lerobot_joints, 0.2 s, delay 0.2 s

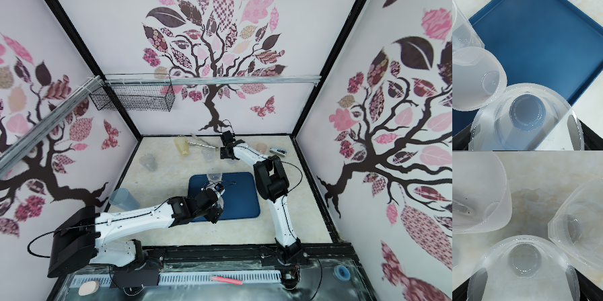R joints 26 130 105 -35 16 24, 517 -108 69, 54 -4 -84, -5 -100 2, 89. L joints -64 87 50 -19 -10 -16, 197 -9 93, 41 -40 -82, -69 -72 1, 83. Camera -61 -59 800, 64 -1 -77, -2 -100 0
{"right_j1.pos": 26.1, "right_j2.pos": 130.5, "right_j3.pos": 104.7, "right_j4.pos": -35.0, "right_j5.pos": 15.9, "right_j6.pos": 24.0, "right_grip.pos": 99, "left_j1.pos": -64.0, "left_j2.pos": 86.8, "left_j3.pos": 49.6, "left_j4.pos": -18.7, "left_j5.pos": -9.5, "left_j6.pos": -16.0, "left_grip.pos": 92}

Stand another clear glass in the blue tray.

{"right_j1.pos": 26.2, "right_j2.pos": 130.7, "right_j3.pos": 105.0, "right_j4.pos": -34.0, "right_j5.pos": 15.5, "right_j6.pos": 23.8, "right_grip.pos": 97, "left_j1.pos": -64.1, "left_j2.pos": 87.8, "left_j3.pos": 47.9, "left_j4.pos": -17.7, "left_j5.pos": -9.4, "left_j6.pos": -16.1, "left_grip.pos": 68}
